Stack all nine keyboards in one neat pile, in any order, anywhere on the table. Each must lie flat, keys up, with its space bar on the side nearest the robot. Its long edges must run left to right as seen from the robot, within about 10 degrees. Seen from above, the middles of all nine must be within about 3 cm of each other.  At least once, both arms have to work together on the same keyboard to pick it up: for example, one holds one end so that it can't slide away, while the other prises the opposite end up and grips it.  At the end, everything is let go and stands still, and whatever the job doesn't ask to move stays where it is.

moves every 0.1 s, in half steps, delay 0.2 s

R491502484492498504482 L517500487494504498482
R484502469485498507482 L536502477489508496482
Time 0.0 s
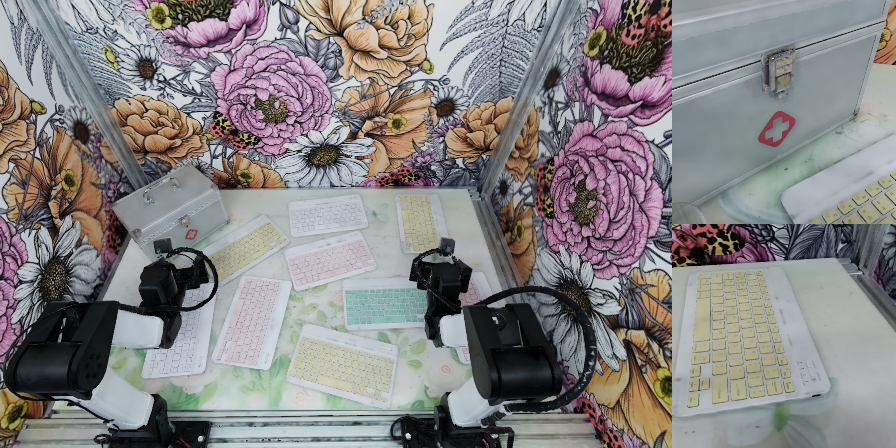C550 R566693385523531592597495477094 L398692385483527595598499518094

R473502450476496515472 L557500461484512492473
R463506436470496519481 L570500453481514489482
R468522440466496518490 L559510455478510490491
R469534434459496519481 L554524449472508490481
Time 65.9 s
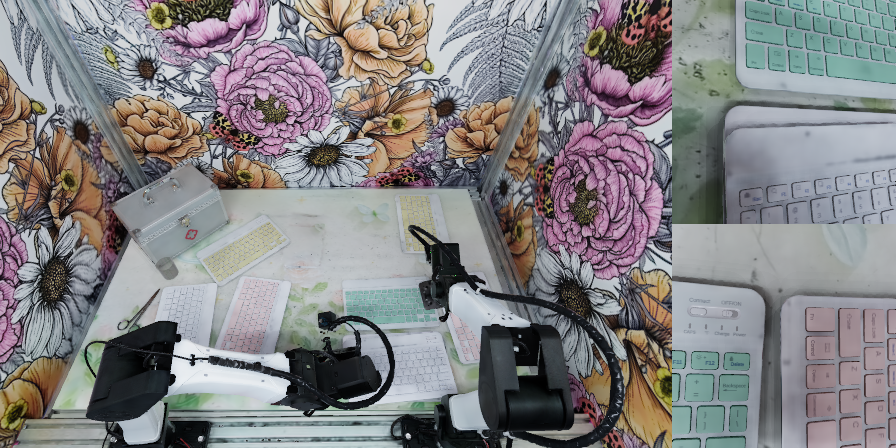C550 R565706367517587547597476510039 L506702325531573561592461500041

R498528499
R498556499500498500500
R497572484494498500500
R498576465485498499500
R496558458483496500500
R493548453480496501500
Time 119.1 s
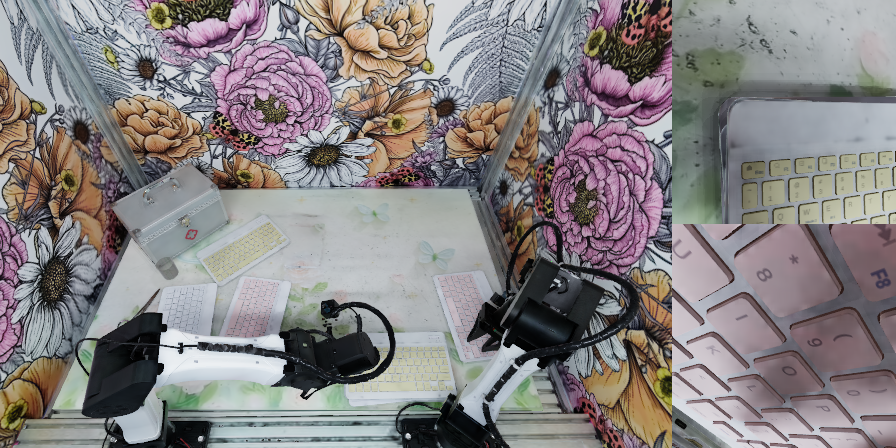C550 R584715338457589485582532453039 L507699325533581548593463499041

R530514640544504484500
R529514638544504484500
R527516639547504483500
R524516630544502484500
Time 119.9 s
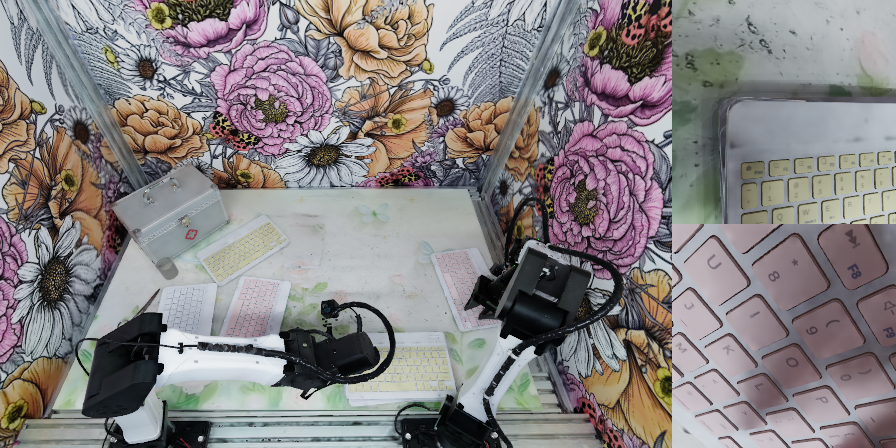C550 R587715358465594499584530454039 L507699325533581548593463499041

R501508539513498498500
R500488540515498499500
R499468544517498500500
R500444542518496498500
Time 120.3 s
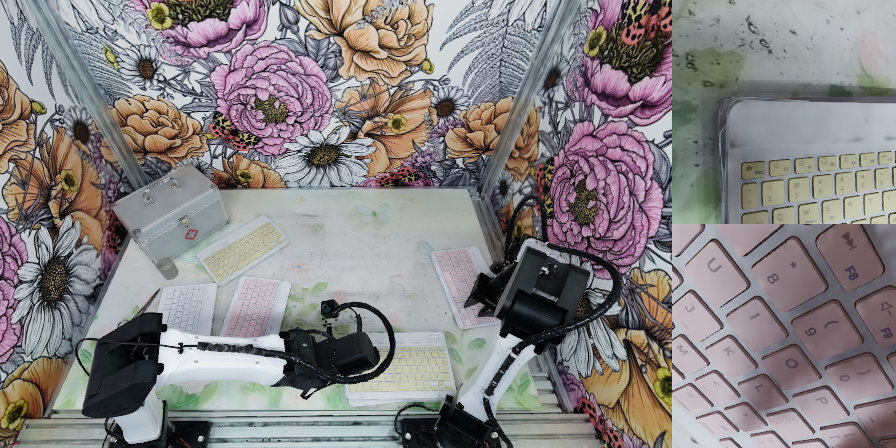C550 R587715359466594499583530454039 L507699325533581548593463499041

R495426532515496501500
R493440521512498502500
R490454516510498501500
R489470513510498501500
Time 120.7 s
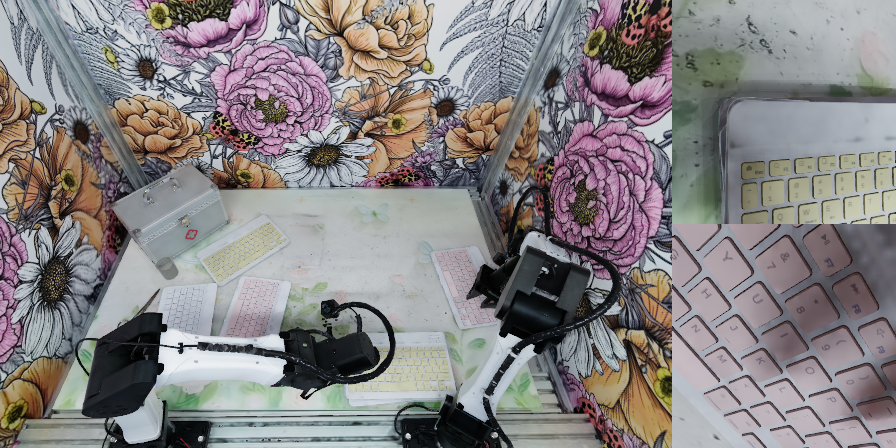C550 R589709363467594503584531455039 L507699325533581548593463499041

R492478516511498500500
R493478521513498498500
R494478521513498498500
R495480520513498498500
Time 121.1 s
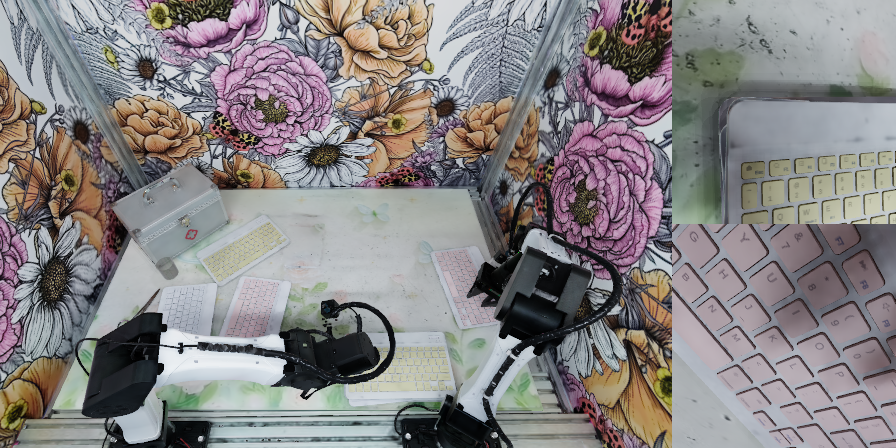C550 R588708362466594502584531455039 L507699325533581548593463499041

R498488516511498500500
R502494513506498500500
R503500510
R502502505
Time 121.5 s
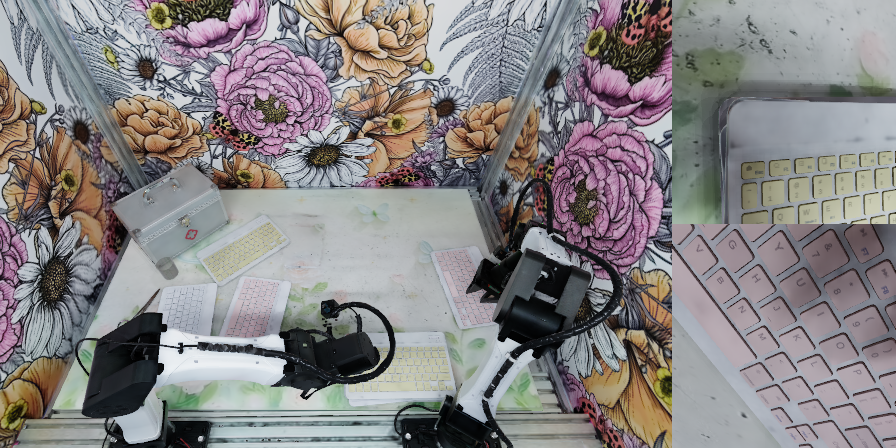C550 R587705364466594506584533457039 L507699325533581548593463499041

R500506500
R499506497
R499506497
R499506497
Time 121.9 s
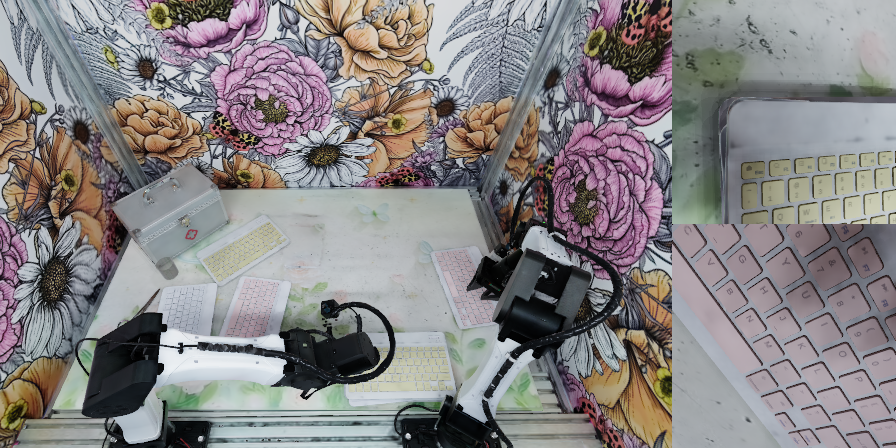C550 R587704365466594508584534457039 L507699325533581548593463499041

R499506497
R499506497
R499506497
R499506497
R499506497
R499504497
R501502498
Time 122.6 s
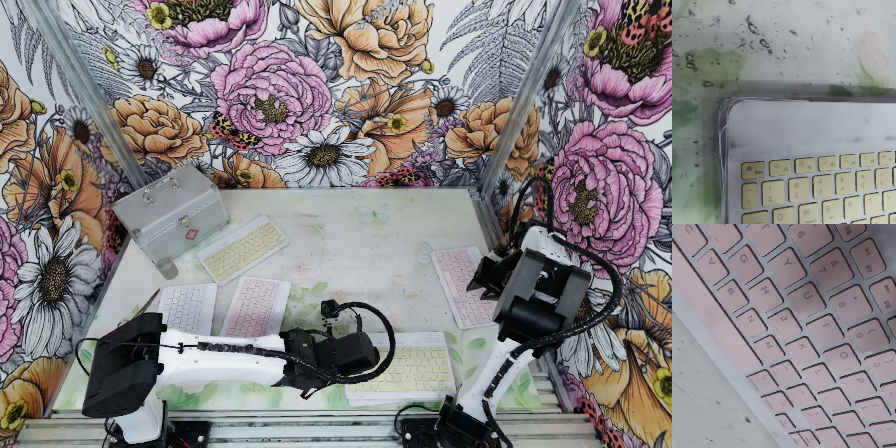C550 R587705365466594507584534458039 L507699325533581548593463499041

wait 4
R503498516501498490500
R504494531505496480500
R509492557507492469500
R518488574509492458500
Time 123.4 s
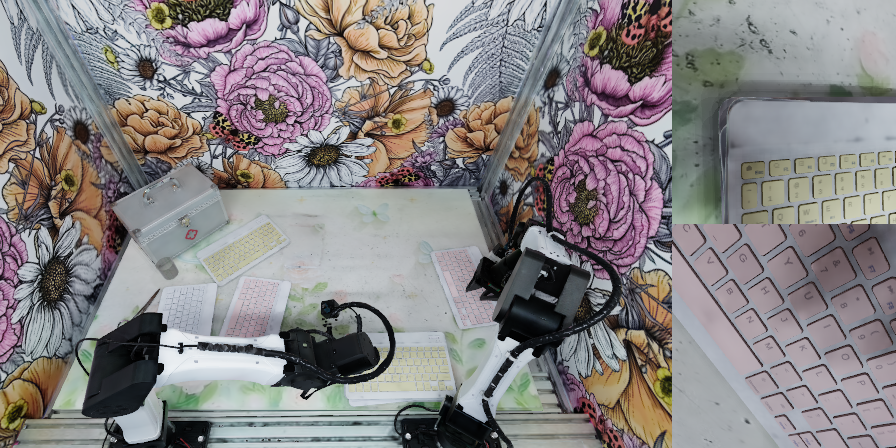C550 R586705366468594506586532460039 L507699325533581548593463499041

R527490586511494451500
R529494585512496449500
R532500584510498448500
R535500585513498447500
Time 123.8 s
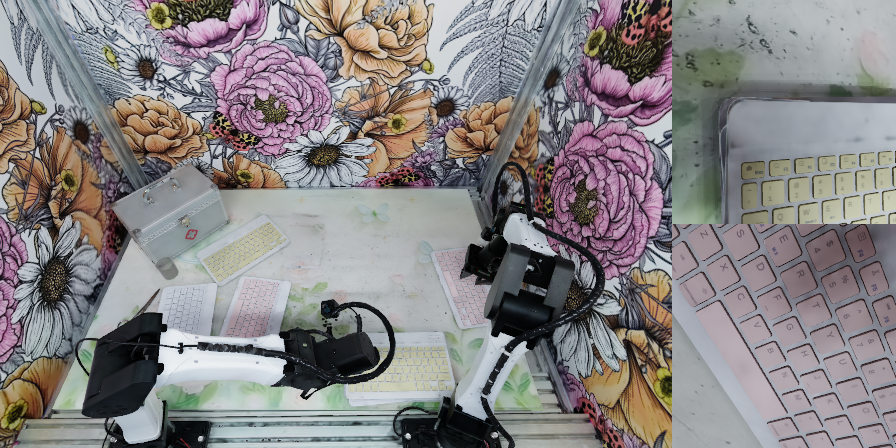C550 R585703378485598509594517470039 L507699325533581548593463499041

R535498563510502459500
R534498559512502462500
R535496557511504464500
R533496561511502464500
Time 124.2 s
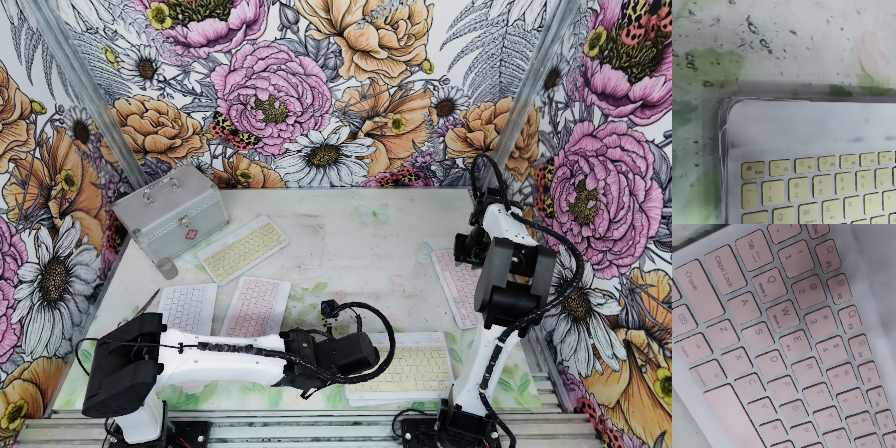C550 R586705387502599512597501475039 L507699325533581548593463499041

R526496547510502472500
R526496541511504474500
R527496537511504476500
R524496539511504476500
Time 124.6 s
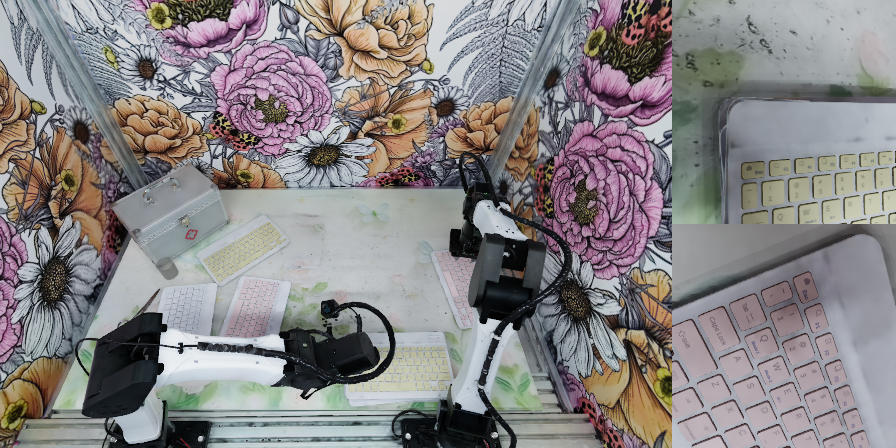C550 R588706394514598514597490478039 L507699325533581548593463499041

R521496537510502478500
R521494537512502479500
R521492535511502481500
R521494537511502481500
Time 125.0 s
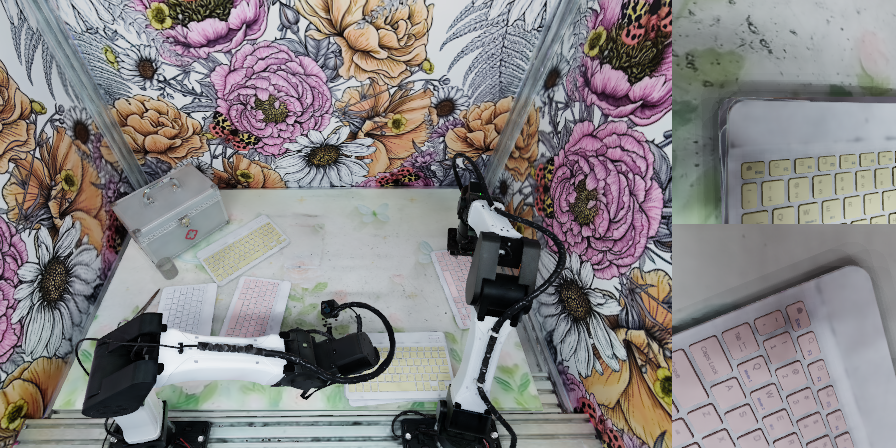C550 R588707397520597515596483479039 L507699325533581548593463499041

R520494533511502483500
R518492528510504484500
R518488521508504488500
R519488519508504490500
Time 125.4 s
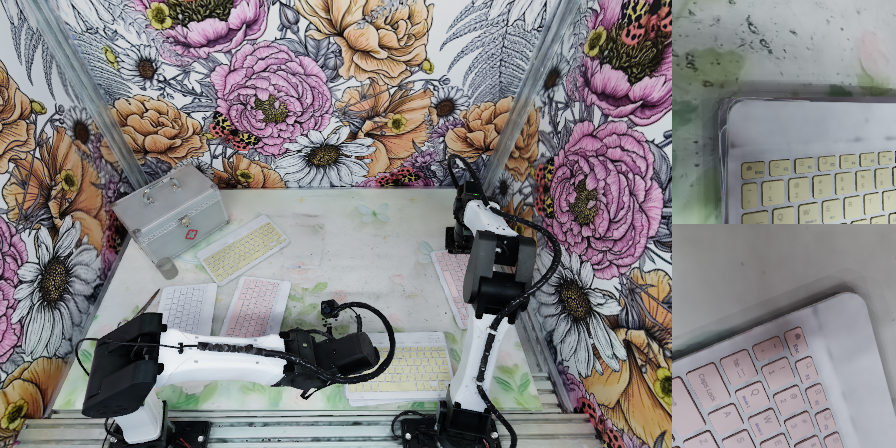C550 R589708399525595517596479480039 L507699325533581548593463499041

R517488517508504490500
R515490516508504490500
R512492513507504492500
R509494510506502496500
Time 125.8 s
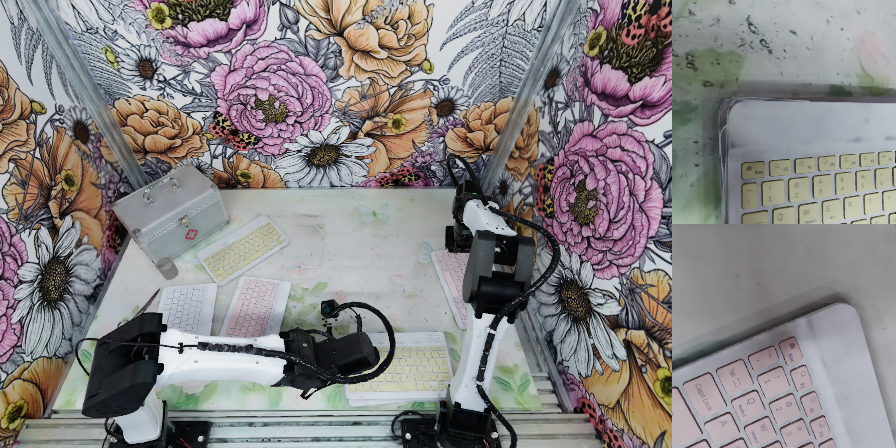C550 R590707400527595518595477479039 L507699325533581548593463499041

R504496506
hold
hold
hold
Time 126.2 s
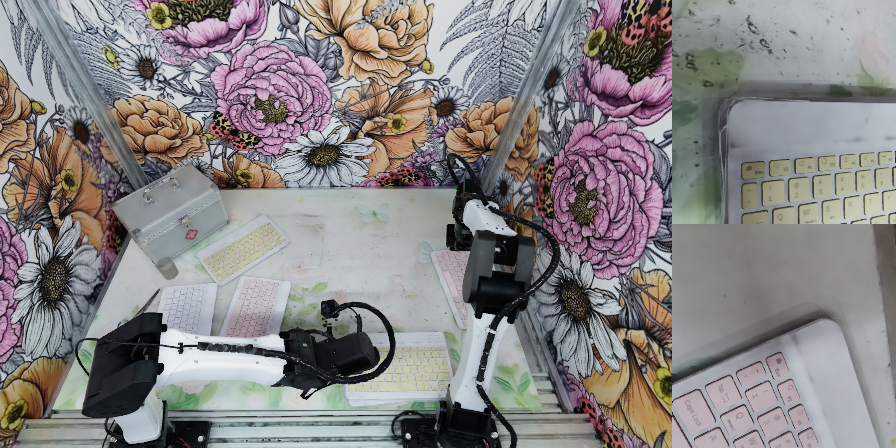C550 R591707402529593520594475478039 L507699325533581548593463499041

hold
R500526500
R501554503
R499574491493502502500
R494586476485502505500
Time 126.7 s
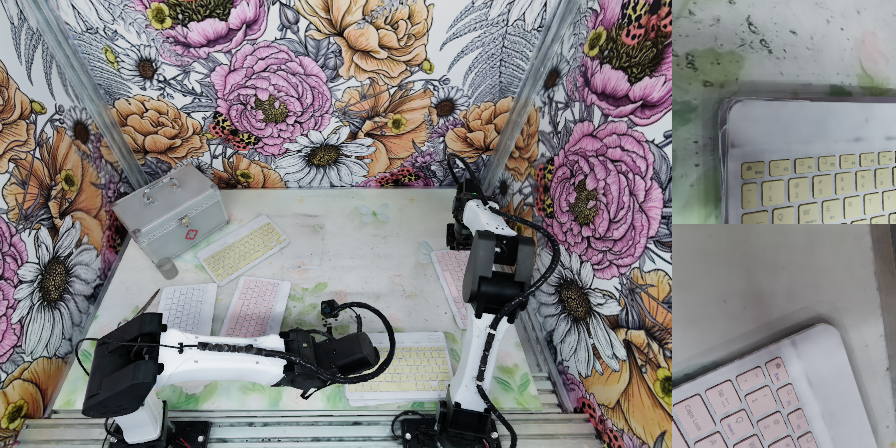C550 R592707403530593522594475477039 L507699325533581548593463499041

R489576466481500506500
R484560462480498508500
R468554470483494511500
R452554474485490514500
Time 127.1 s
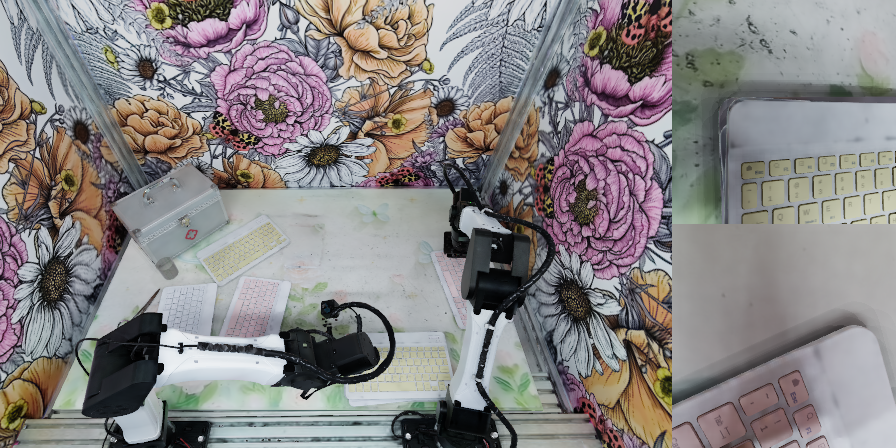C550 R591715401529594518594475478039 L507699325533581548593463499041

R429554479485486518500
R408554484486480521500
R390556486486476522500
R378556486484472522500
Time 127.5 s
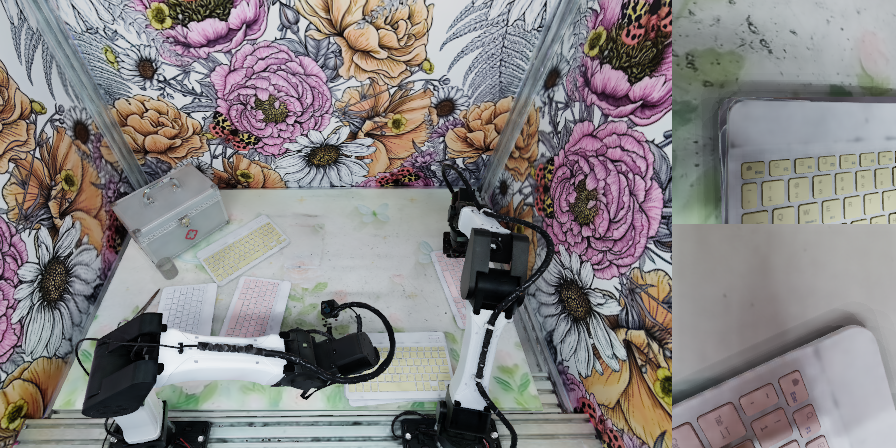C550 R590715402531593519594473479039 L507699325533581548593463499041

R378556480484470522500
R382556475482472521500
R386556468480472520500
R383556464479470522500
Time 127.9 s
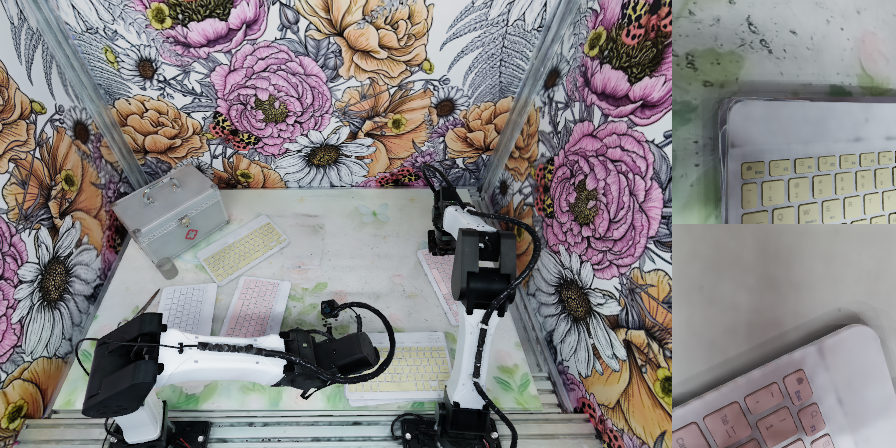C550 R579715405529593523595473488039 L507699325533581548593463499041

R378556461477470522500
R378556456477470522500
R377558452475468523500
R380558449475468523500
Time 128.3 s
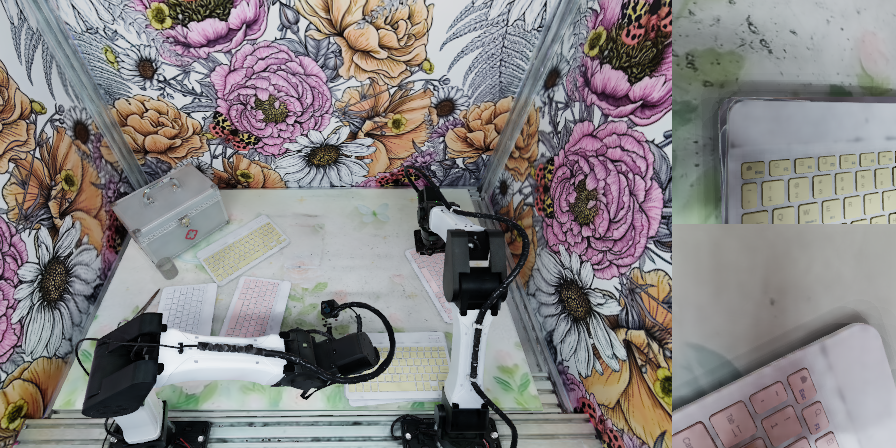C550 R569715407528592526596472496039 L507699325533581548593463499041

R379558446473468522500
R380558442472468520500
R379558440472468520500
R382558439472468520500
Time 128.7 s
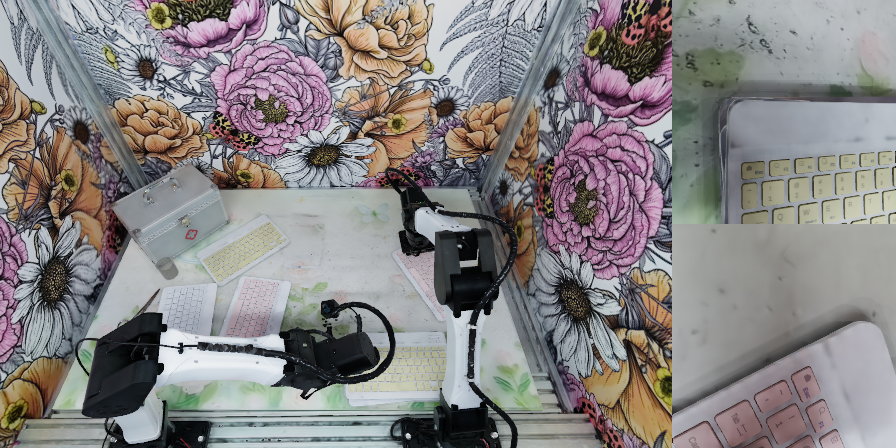C550 R558715408525592529596472506038 L507699325533581548593463499041

R388558434470468519500
R390558433471468517500
R392558429469468516500
R392558427469468516500
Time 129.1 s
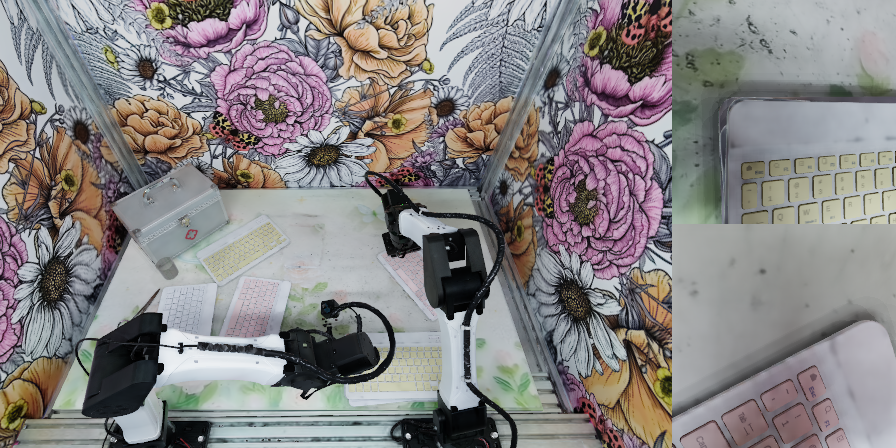C550 R546715407522592532595472516038 L507699325533581548593463499041

R394558424469468514500
R398558423469468514500
R407558422469470514500
R415558423468472512500
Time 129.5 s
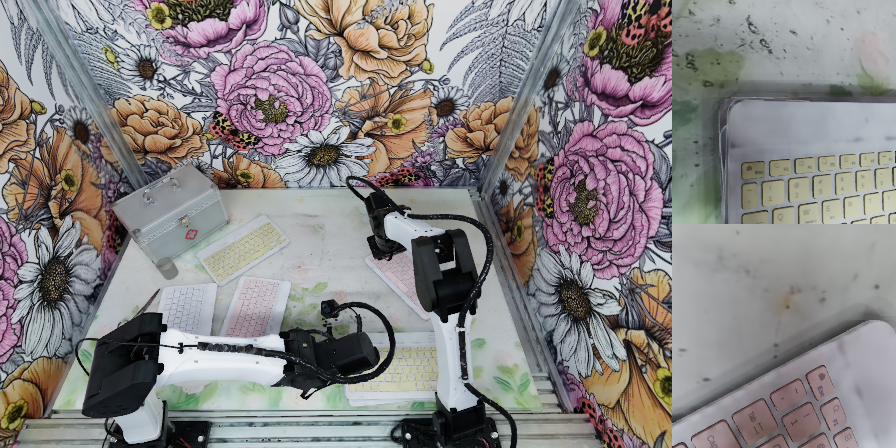C550 R535715405518592534593472525038 L507699325533581548593463499041

R435558426469478510500
R451558429469482508500
R476542449477488505500
R492526468485494501500
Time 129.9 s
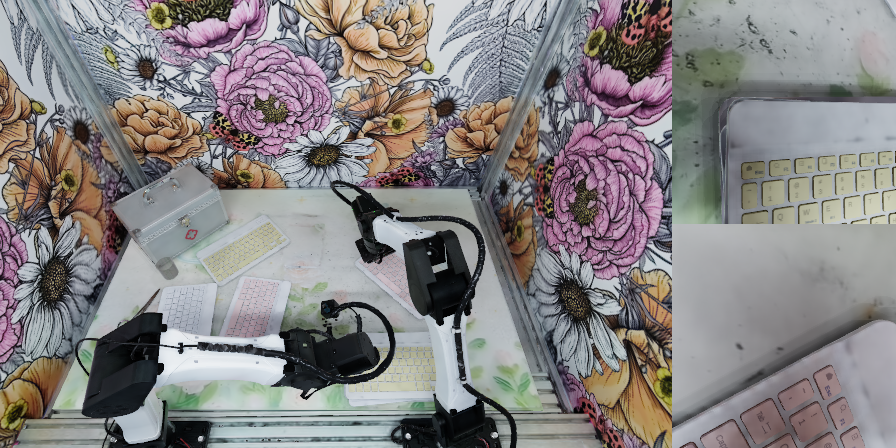C550 R529715404516592535591472531038 L507699325533581548593463499041

R489500477490494503500
R486474486496494505500
R486450486496494505500
R486428486496494505500
R487430489498494506500
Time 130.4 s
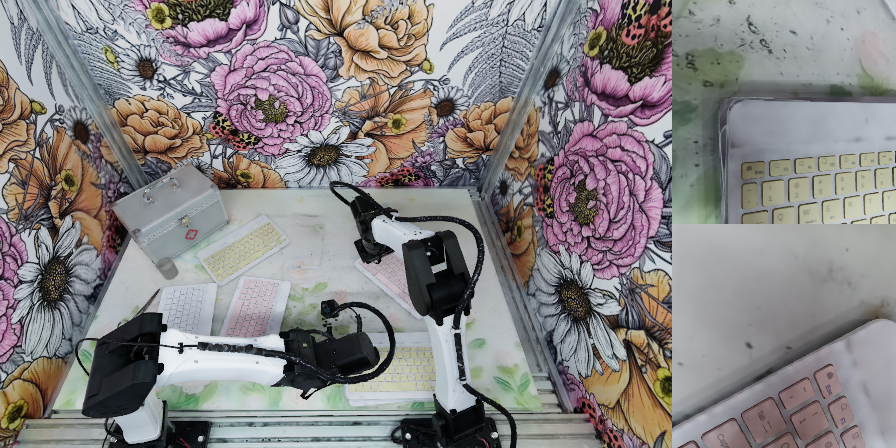C550 R528714403516593533591473532038 L507699325533581548593463499041

R491444490501494504500
R492464487499494504500
R494476487497496503500
R493476489499496504500
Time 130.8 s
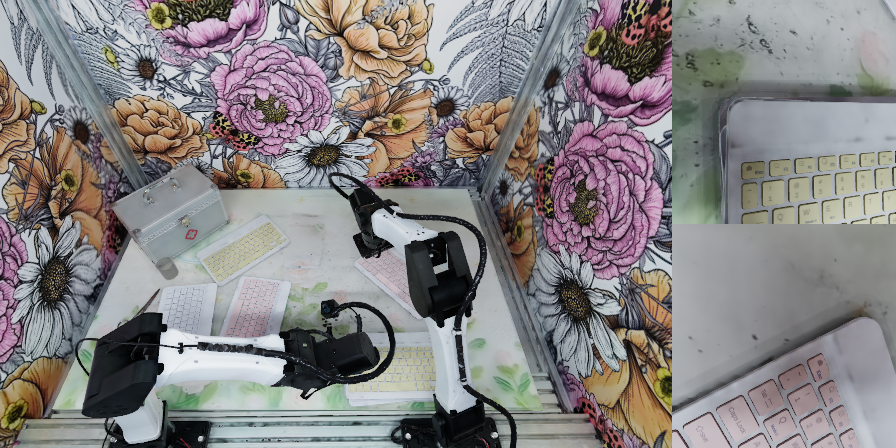C550 R527709403515593533591474532038 L507699325533581548593463499041

R492476493501496504500
R491476495501496504500
R492480497
R496488499
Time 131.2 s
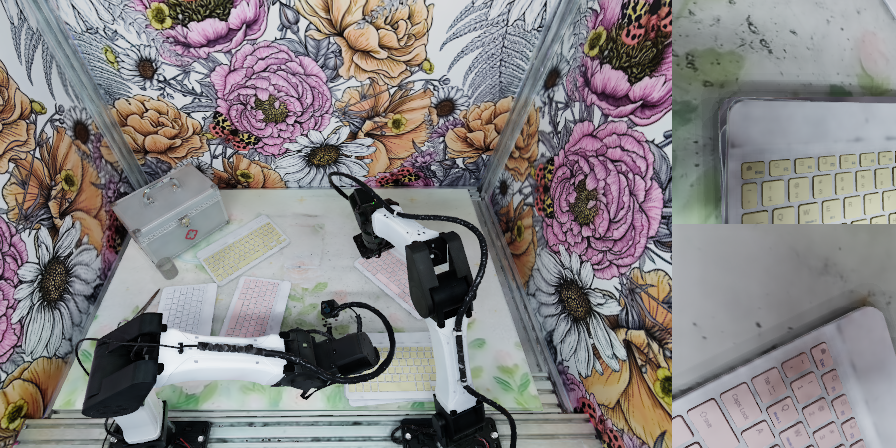C550 R527707402514594532591475534038 L507699325533581548593463499041

hold
hold
hold
hold
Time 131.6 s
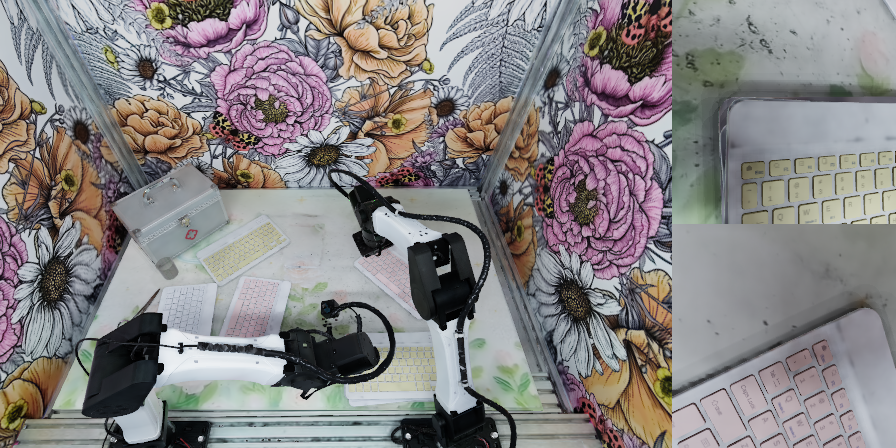C550 R526705402513594533591476534038 L507699325533581548593463499041

R512500491500508506500 L505498523503506497500
R522496480499518510500 L508498548506510496500
R535494468496528516500 L514496573508518494500
R544496460494536521500 L523492583509524493500
R544504465493536519500 L527494567508526494500
R543508462493538521500 L532500565510530495500
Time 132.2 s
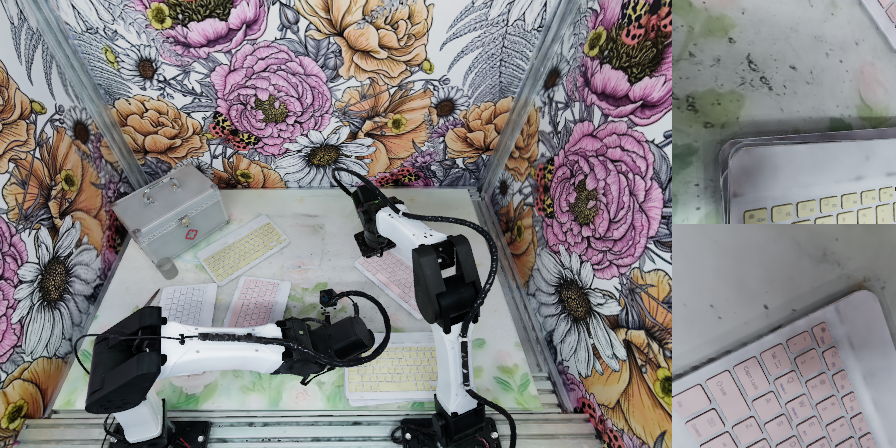C550 R529703398509594532594481528038 L506698336536579550592461497041

R540512459490540522500 L538498567510532495500
R536514460491536520500 L538492565511530493500
R538510460493538521500 L542486572512530490500
R539510457492538523500 L548480574513532488500
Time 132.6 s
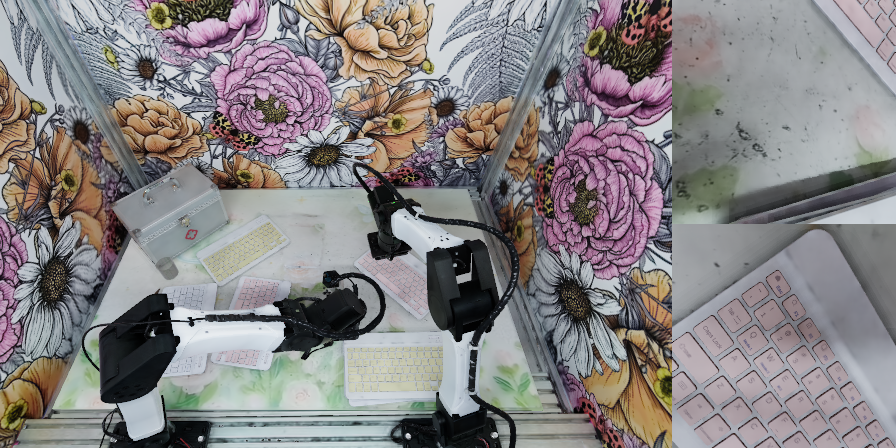C550 R535702393506596528599490512038 L507701348540578548591461487041

R536510460493536521500 L548478568513530488500
R537510462493538521500 L546480574515530488500
R537512462493538521500 L545480576515532488500
R532514463493534521500 L543482569515530488500
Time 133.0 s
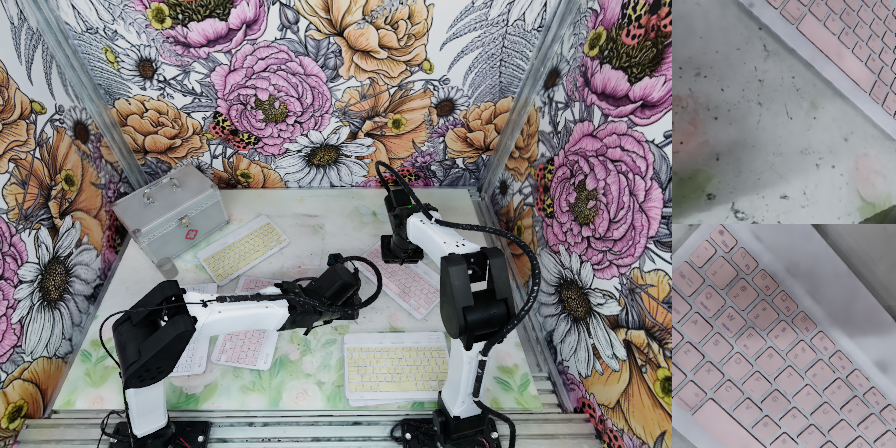C550 R541701388501597525600500496038 L509701359547576546588460477041

R535514462493536521500 L541482574515532488500
R537514462494538523500 L543484575515532486500
R532514465494534521500 L543482569515530486500
R534516465494536521500 L542484572515530486500
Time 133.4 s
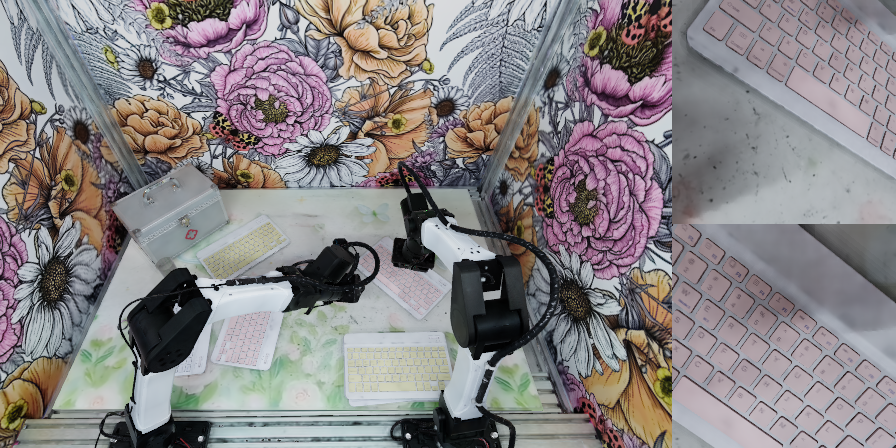C550 R547701382496597522597509479038 L512702371553572544584458466041

R532516465494538523500 L543486575515532488500
R531516467493534521500 L543484569515530488500
R534518465493536521500 L538488573515530488500
R532520463492536523500 L536492572515532488500
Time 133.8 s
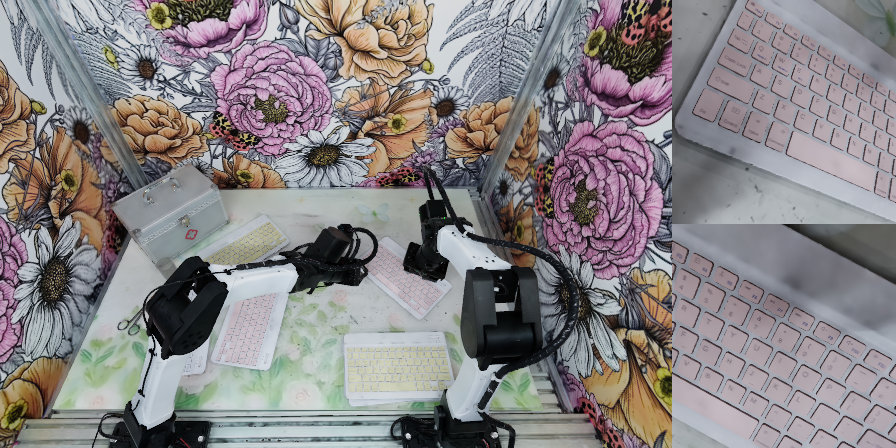C550 R553701377490597522591517463038 L515702384560568541579457457041

R528522463492534523500 L536494566514530490500
R527520465493532521500 L532500560512530491500
R523520470495530520500 L527504548511528493500
R521520471493528519500 L528502542509526493500
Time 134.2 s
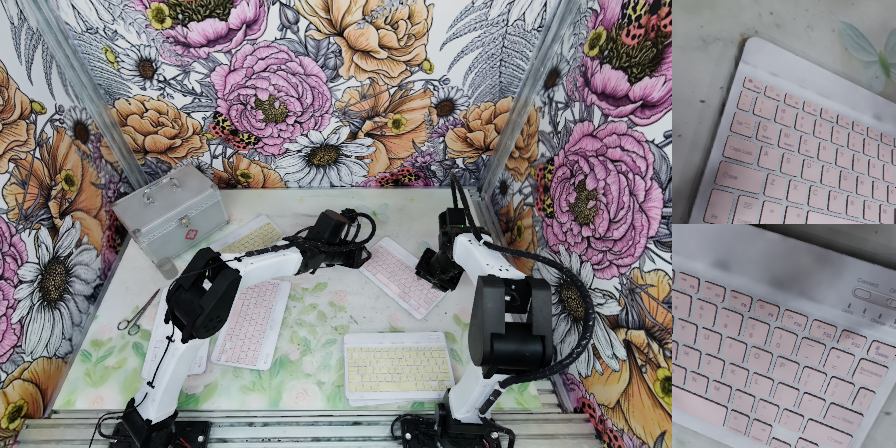C550 R558702372485597521582524448038 L518703397567564539573456447041

R517520476495522515500 L523502532508522494500
R513520481495518513500 L521502525506520496500
R509520482496516511500 L520500520506518496500
R508520484496516511500 L519500518506518496500
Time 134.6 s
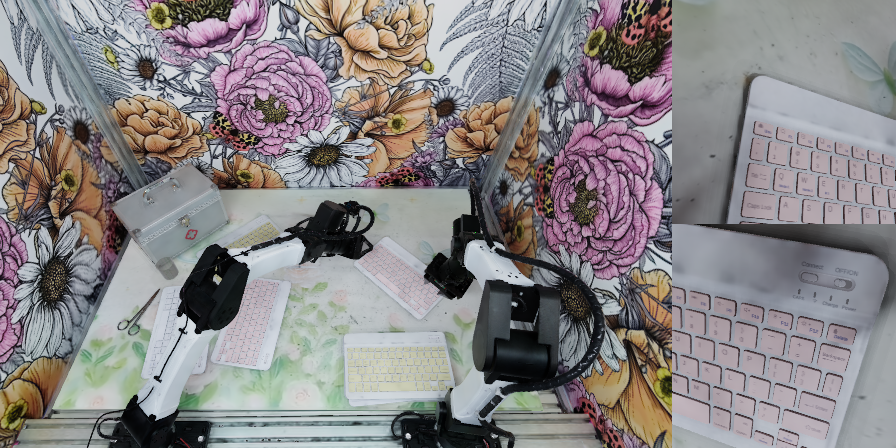C550 R561703369481596522574529440038 L520704404571561536568457440041

R507518486497514509500 L515502516506516496500
R509518486495514509500 L514504515504514495500
R509518486495512509500 L514504515504514495500
R510518484495512509500 L514502514504512495500
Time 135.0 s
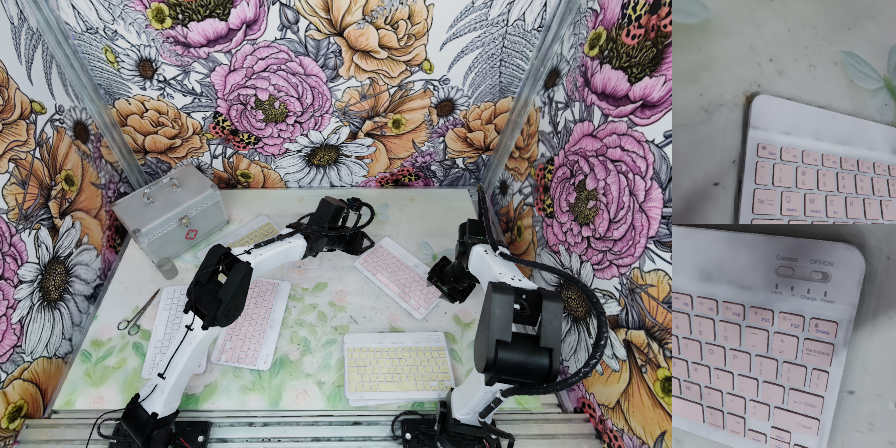C550 R562704367479595523570531436038 L521705407573560533565457437041

R506520483495512507500 L513502511504512495500
R503518486495510507500 L513498505503510497500
R501514490496506505500 L512496502503510497500
R503514492496506505500 L511496500503508497500
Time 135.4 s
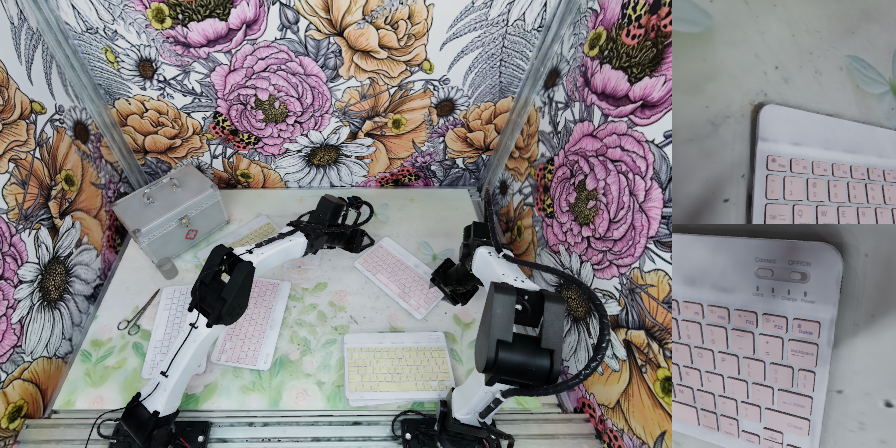C550 R563705366477595523567532433038 L521706409574560532563457435041

R503514492497506503500 L511496500504508495500
R503514492497506503500 L511498500504508495500
R500512494497504503500 L511498500504508495500
R499508496 L510496501503506497500
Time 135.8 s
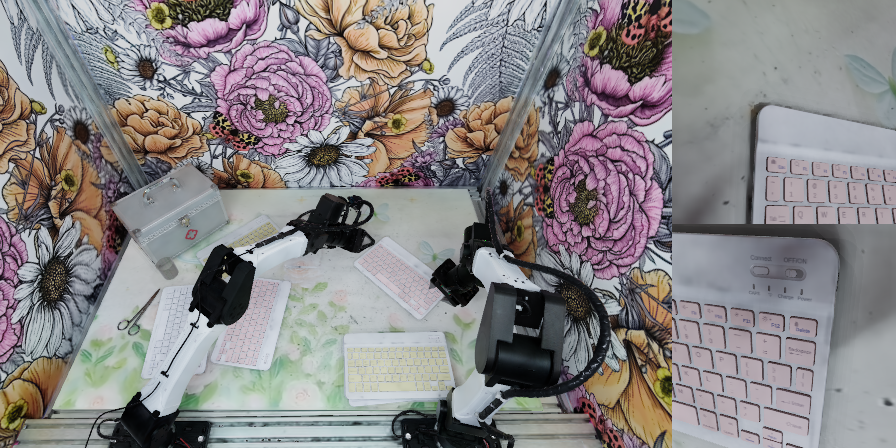C550 R564705366477595523566533432038 L521706409574560531562457435041

R501506498 L507494505503504497500
R501506498 L505490504
R501506498 L501492503
R498504499 L501494503
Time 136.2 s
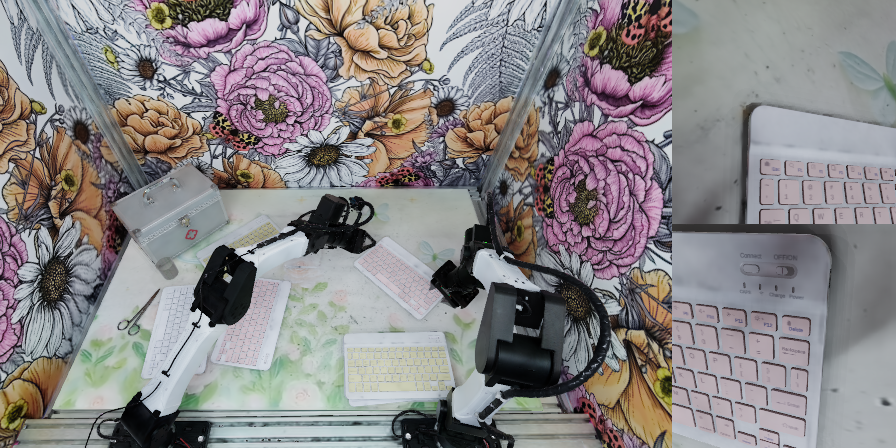C550 R564706365476594523565533431038 L522706409575559529560457433041

R499504497 L501496503
R499504497 L501496503
hold
hold
hold
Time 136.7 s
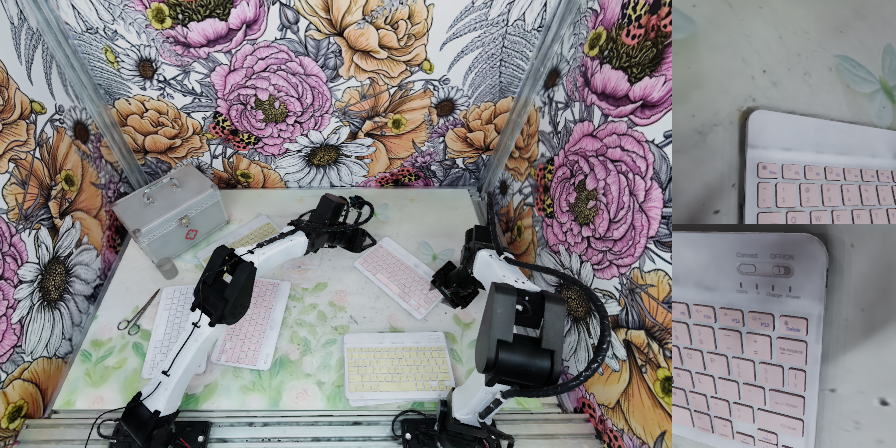C550 R564706365476594523565533431038 L523706409576558530560457432041

R503518503 L502516501
R506532506 L504530501500498500500
R507538509498498499500 L506540500
R507532511 L505546498499496502500
R506522513 L502546494
R502518511505496498500 L503542492
